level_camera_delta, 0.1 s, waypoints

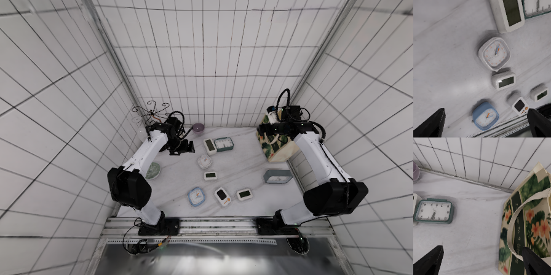R 350 505 508, -10 68 73, 97 -9 22, 93. L -119 597 394, 35 93 13, 93 -35 -6, 92. Camera 800, 0 76 65, 100 0 0

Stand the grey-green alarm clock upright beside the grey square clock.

R460510510512505501501 L500499499500500500501
